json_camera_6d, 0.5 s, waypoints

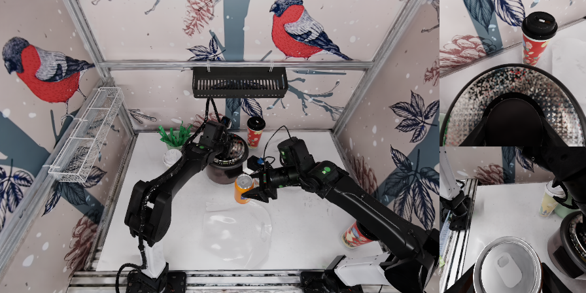R 84 124 684, -84 28 47, 10 -76 64, 62. L 21 -13 907, 35 -15 92, 89 35 -28, 49. Camera 908, 0 -63 -77
{"right": {"position": [0.084, 0.124, 0.684], "rotation": [-0.537, -0.581, -0.611, 0.097, -0.762, 0.640], "gripper": 0.062}, "left": {"position": [0.021, -0.013, 0.907], "rotation": [0.281, -0.925, -0.255, 0.893, 0.350, -0.283], "gripper": 0.049}}

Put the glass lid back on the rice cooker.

{"right": {"position": [0.083, 0.123, 0.684], "rotation": [-0.538, -0.585, -0.607, 0.104, -0.761, 0.641], "gripper": 0.022}, "left": {"position": [0.021, -0.009, 0.911], "rotation": [0.283, -0.927, -0.245, 0.895, 0.347, -0.279], "gripper": 0.015}}
